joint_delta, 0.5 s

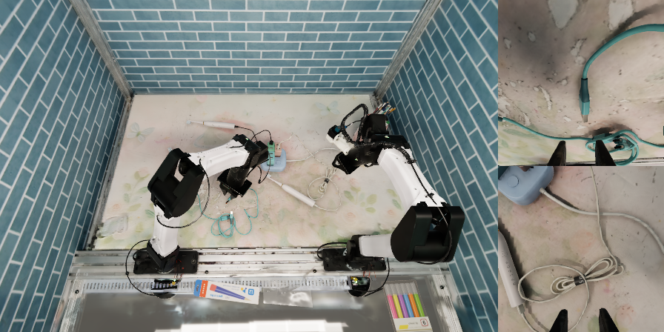R joints -1 78 60 -52 -15 -36, 296 -267 145, 33 25 -91, 61 -80 0, 25. L joints -45 114 82 -75 -5 -14, 217 103 59, -15 26 -96, -55 -82 -14, 24. Camera -157 50 930, 49 -2 -87, -2 -100 1

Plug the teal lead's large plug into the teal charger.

R500500500500500500499 L508567512529502506501
